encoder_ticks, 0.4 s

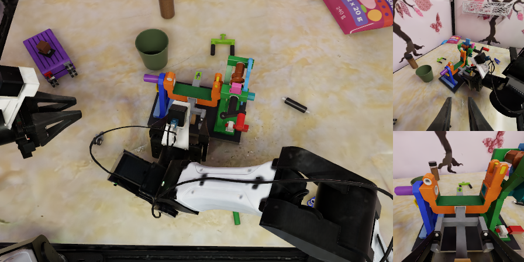R joints 69 123 75 -15 72 62, 300 41 83, 94 -21 -27, -21 -98 1, 72. L joints 21 66 51 -56 72 69, 250 231 233, 45 -84 -29, -88 -47 0, 25. Camera -2 12 712, 41 1 -91, 1 -100 -1
2832,3449,2903,1876,2868,2748,72,2286,2796,2631,1415,2869,2832,25

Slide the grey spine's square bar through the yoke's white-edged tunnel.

2804,3441,2880,1968,2862,2677,31,2286,2796,2631,1415,2869,2832,25
